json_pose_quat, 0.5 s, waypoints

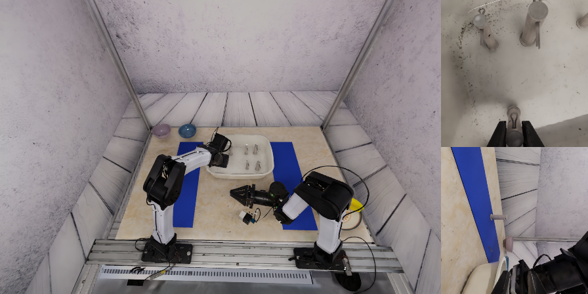R 215 38 127, 17 99 -3, 2 2 100, 14. L 425 102 71, 49 -14 -86, -25 -97 1, 13. Camera -157 50 862, 65 6 -76, 4 -100 -4
{"right": {"position": [0.215, 0.038, 0.127], "rotation": [0.054, 0.067, 0.714, 0.695], "gripper": 0.014}, "left": {"position": [0.425, 0.102, 0.071], "rotation": [0.039, 0.957, -0.120, 0.260], "gripper": 0.013}}

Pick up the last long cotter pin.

{"left": {"position": [0.420, 0.106, 0.059], "rotation": [0.034, 0.960, -0.121, 0.252], "gripper": 0.028}}
